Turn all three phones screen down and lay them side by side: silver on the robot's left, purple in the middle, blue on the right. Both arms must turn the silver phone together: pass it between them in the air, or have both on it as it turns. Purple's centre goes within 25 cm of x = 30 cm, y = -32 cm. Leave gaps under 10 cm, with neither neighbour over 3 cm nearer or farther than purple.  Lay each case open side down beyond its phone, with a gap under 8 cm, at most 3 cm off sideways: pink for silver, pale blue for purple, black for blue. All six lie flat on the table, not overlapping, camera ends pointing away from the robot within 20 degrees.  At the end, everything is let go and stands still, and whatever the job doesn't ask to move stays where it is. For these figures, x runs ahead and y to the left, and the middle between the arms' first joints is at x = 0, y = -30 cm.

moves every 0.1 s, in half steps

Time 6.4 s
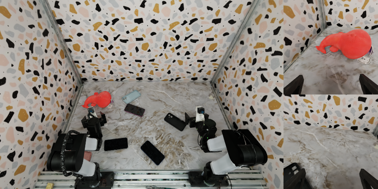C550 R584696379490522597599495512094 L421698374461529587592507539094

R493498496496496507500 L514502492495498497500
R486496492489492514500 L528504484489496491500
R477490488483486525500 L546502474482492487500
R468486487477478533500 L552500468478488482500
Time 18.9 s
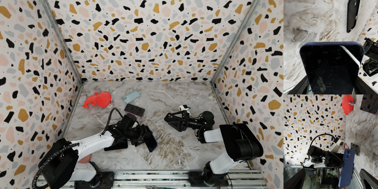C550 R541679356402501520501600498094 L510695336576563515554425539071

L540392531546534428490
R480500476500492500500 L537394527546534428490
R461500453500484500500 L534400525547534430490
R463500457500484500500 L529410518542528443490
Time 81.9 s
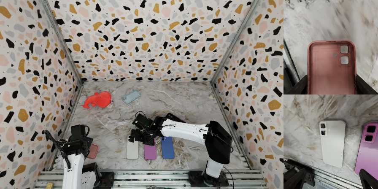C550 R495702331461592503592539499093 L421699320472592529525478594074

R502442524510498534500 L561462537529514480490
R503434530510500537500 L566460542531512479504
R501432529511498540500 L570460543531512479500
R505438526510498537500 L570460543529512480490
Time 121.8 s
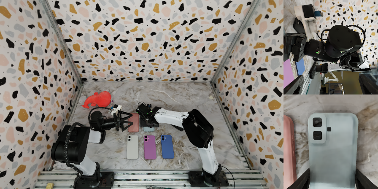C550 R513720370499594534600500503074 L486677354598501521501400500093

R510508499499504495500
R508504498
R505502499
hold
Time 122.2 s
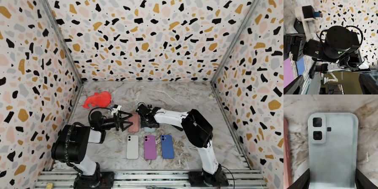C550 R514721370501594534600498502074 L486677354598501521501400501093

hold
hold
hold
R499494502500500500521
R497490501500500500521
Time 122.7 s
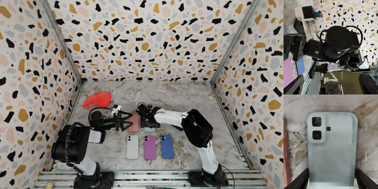C550 R514721369502594533600497501087 L486677354598501521501400501093

R494474506504500505513
R489458510510500511500
R484422514517500518500
R480386518523498523500
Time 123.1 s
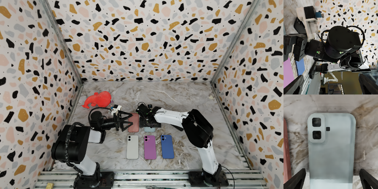C550 R514718370501594535600499501093 L486677354598501521501400501093

R496380518518490520500
R515396518509484512500
R540434515497470501500
R556458515487462494500
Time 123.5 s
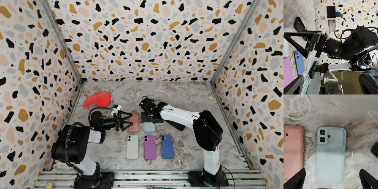C550 R517706372496592538600501507093 L486677354598501521501400501093

R563468515483454494500
R563468512482448496500
R563470512483444497500
R565476512485442498500
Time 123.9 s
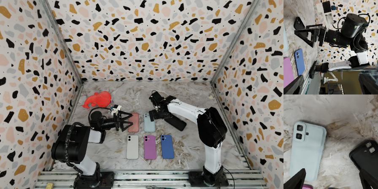C550 R531708376498597525597495525093 L486677354598501521501400501093

R539474505491454504500
R539478505491454504500
R544484508489452503500
R532484505491460504500
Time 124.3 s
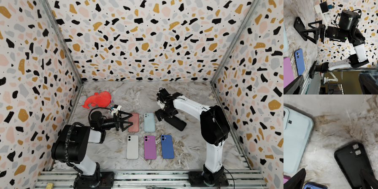C550 R541708378498598518590494543093 L486677354598501521501400501093

R539490510490462501500
R535498507488460500500
R532504505487462502500
R533510504486464501500
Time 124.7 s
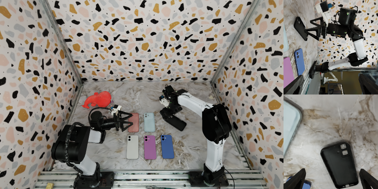C550 R548708381499599513583493556093 L486677354598501521501400501093

R528510501486466501500
R519506500487468502500
R513504498489472503500
R508502498491478504500
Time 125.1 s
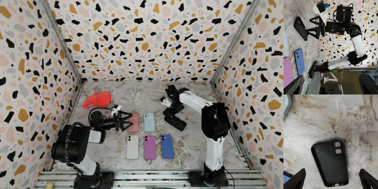C550 R553710382501600508575494566093 L486677354598501521501400501093

R507500497491480504500
R508500498491480504500
R510500499489480503500
R513502498489480503500
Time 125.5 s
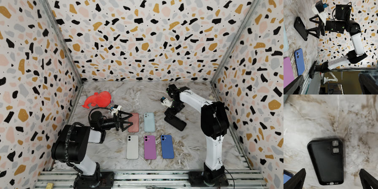C550 R555710383502600505570495572093 L486677354598501521501400501093

R509502496491484504500
R504500493492488505500
R498498492494492506500
R497498493494494506500
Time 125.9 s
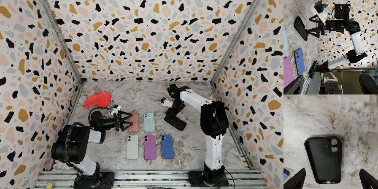C550 R556711383503600503566496575093 L486677354598501521501400501093

R496498495494496506500
R496498495496496507500
R496498495497498505500
R496498495
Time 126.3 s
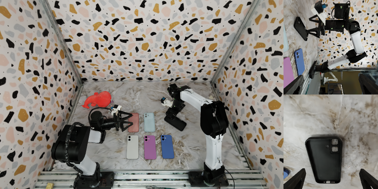C550 R556711382502600502565497576093 L486677354598501521501400501093

R496498495
R498498496
hold
hold
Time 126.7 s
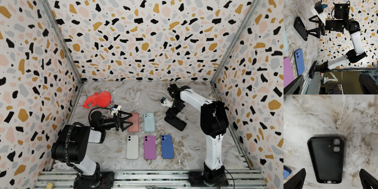C550 R556711382501600501565499576093 L486677354598501521501400501093

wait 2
R501502494
R502504489500498500500
R502506485
R502506485
R501504487505496503500
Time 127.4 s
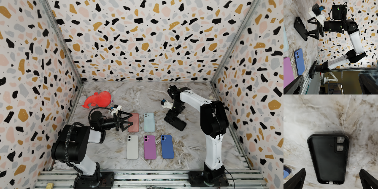C550 R557714379502600498565500576093 L486677354598501521501400501093

R498498492507496504500
R496496495510494503500
R496498500510494503500
R494500499508496502500
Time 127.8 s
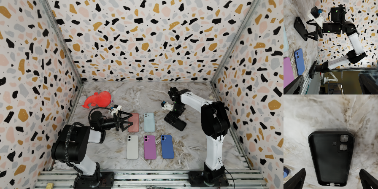C550 R557715377501600498564500577093 L486677354598501521501400501093

R496502500508496502500
R495504501508496502500
R496506502508496502500
R495504504508496502500
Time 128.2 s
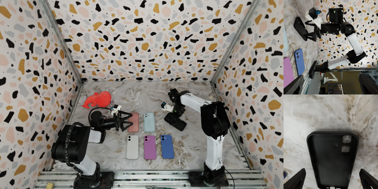C550 R557717377501600499563500578093 L486677354598501521501400501093

R495506504508496502500
R495506504505498503500
R496508502
R495512504
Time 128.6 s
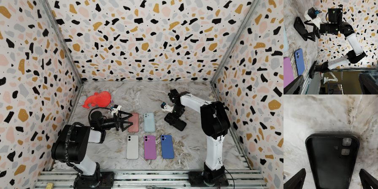C550 R557719377500600500562500578093 L486677354598501521501400501093

R496514500
R497518498
R497522498
R496522500
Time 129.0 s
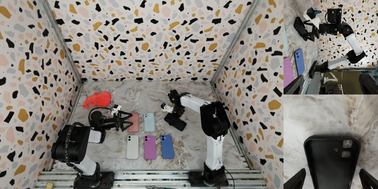C550 R557720378500600501562499578093 L486677354598501521501400501093

R497526498
R497528498
R496532495
R496534495
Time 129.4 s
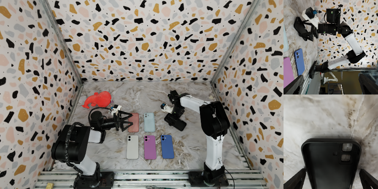C550 R557722378499600502562499578093 L486677354598501521501400501093

R499534495
R500500500500500500500
hold
R500500500
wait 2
R500500500500500500474 L514500504
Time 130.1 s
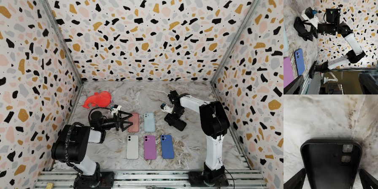C550 R557722378499600502562499578087 L486677354598501521501400501093

R500500500500500500474 L528500508500498500500
R500500500500500500487 L547500515
R500500500500500500494 L561500519500494500500
R500500500500500500494 L565500523500492500500
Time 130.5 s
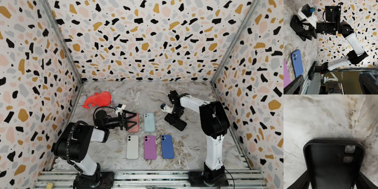C550 R557722378499600502562499578074 L494677355598501519501400500093

R500500500500500500494 L562502529500490500500
R498480503504500500504 L552502527500488500500
R496460507510500503500 L544502524500488500500
R495430511516500505500 L526500518500490500500
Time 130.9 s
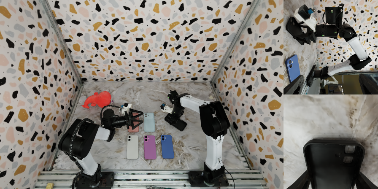C550 R557721378499600502562499578074 L502678358598501522501400501093

R494402517523500509500 L515498514500492500500
R493398519524500510500 L506498509
R486412515520506512500 L505500503
R483434508516514517500 L506498501
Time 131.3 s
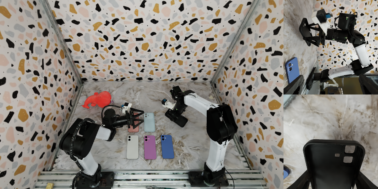C550 R556709380495599512563494578074 L502678359597502524501400501093

R478448501513524524500 L507498500
R474450501515530533500 L505498499
R469450497515534540500
R464452501517538545500
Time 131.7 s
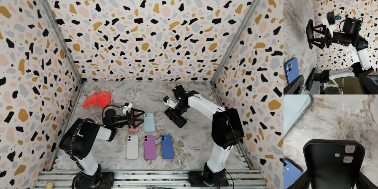C550 R553703377484597516572500569074 L503678359597502525501400501093

R456452506516538547500
R453452509515538549500
R449452511514536551500
R447450510514534553500
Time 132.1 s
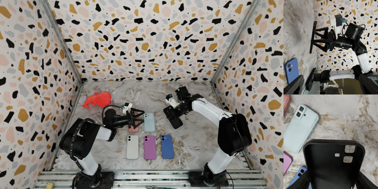C550 R548699375469592523582514555074 L503678359597502525501400501093

R444450508512532557500
R441448509512530557500
R437444511511528558500
R434442512510526560500
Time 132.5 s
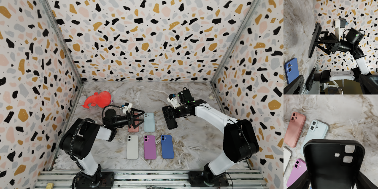C550 R543696374454583530585532541074 L503678359597502525501400501093

R433442511507522561500
R429440508506518562500
R428438507505516564500
R429436506505514564500
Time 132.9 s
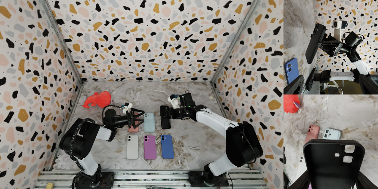C550 R536694372439572534579554529074 L503678359597502525501400501093

R430432504504510566500
R431428505504506566500
R434426504502502567500
R433424502502500567500
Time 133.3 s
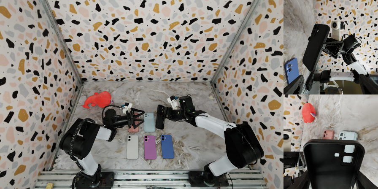C550 R529691371424556534564574520074 L503678359597502525501400501093

R436428501498494564500
R437434496496490563500
R442442495493486561500
R447444491491482560500
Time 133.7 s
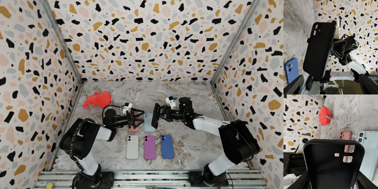C550 R522687371412537530542590512074 L503678359597502525501400501093

R459446491498484546500
R463444492500482542500
R465444488499480539500
R471454487500480535500
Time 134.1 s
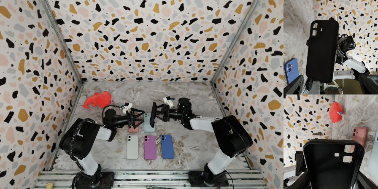C550 R517685371405523522525597506074 L503678359597502525501400501093

R472458485496476533500
R474454484498474534500
R475454487500474531500
R477450491500472531500
